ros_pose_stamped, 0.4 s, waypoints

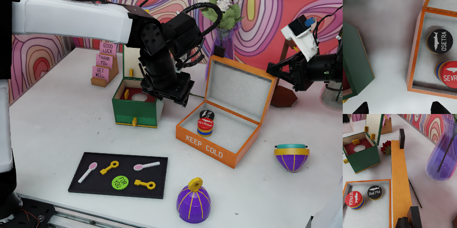R 402 -214 205, 40 81 -42, 90 -45 0, 0. L 325 18 129, 41 -8 -91, -21 -98 0, 60. Camera -243 -130 566, 74 20 -64, 26 -97 0
right_pose: {position: {x: 0.4017, y: -0.2145, z: 0.2053}, orientation: {x: -0.715, y: -0.442, z: -0.459, w: 0.286}}
right_gripper: {position: 0.0000}
left_pose: {position: {x: 0.3254, y: 0.0184, z: 0.1289}, orientation: {x: 0.971, y: -0.102, z: 0.214, w: 0.021}}
left_gripper: {position: 0.0599}

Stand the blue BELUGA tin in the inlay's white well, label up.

right_pose: {position: {x: 0.4017, y: -0.2144, z: 0.2056}, orientation: {x: -0.715, y: -0.442, z: -0.460, w: 0.286}}
left_pose: {position: {x: 0.3002, y: -0.0561, z: 0.1137}, orientation: {x: 0.968, y: -0.188, z: 0.165, w: 0.037}}
left_gripper: {position: 0.0606}
